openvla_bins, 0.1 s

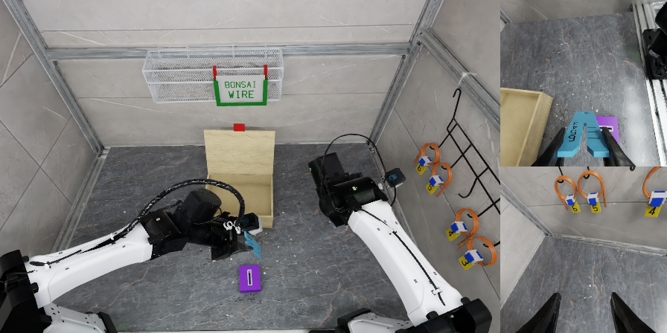R 297 73 725, 68 -2 73, 39 85 -35, 56. L -9 190 737, 75 30 59, 10 83 -54, 37. Camera 885, -1 -65 -76

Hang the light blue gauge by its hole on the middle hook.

118 127 128 124 116 133 151 128 125 129 132 132 124 0
